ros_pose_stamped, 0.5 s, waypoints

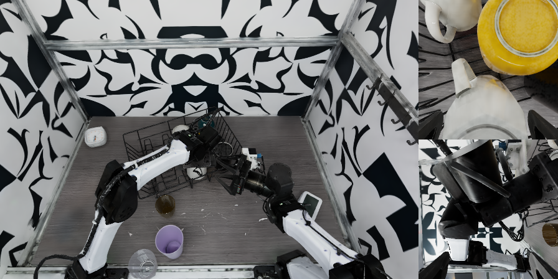R 263 -94 269, 43 90 0, -2 0 -100, 95. L 396 -12 108, 42 4 -91, 11 -99 1, 95. Camera -121 -56 889, 63 -1 -78, -1 -100 0
right_pose: {position: {x: 0.2626, y: -0.0942, z: 0.2693}, orientation: {x: -0.690, y: 0.163, z: -0.148, w: 0.690}}
right_gripper: {position: 0.0950}
left_pose: {position: {x: 0.3957, y: -0.0123, z: 0.1078}, orientation: {x: -0.974, y: -0.055, z: -0.217, w: 0.010}}
left_gripper: {position: 0.0952}

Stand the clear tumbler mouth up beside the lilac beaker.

right_pose: {position: {x: 0.2626, y: -0.0942, z: 0.2694}, orientation: {x: -0.690, y: 0.163, z: -0.149, w: 0.690}}
right_gripper: {position: 0.0960}
left_pose: {position: {x: 0.3873, y: -0.0076, z: 0.1817}, orientation: {x: -0.976, y: -0.043, z: -0.211, w: 0.010}}
left_gripper: {position: 0.0960}
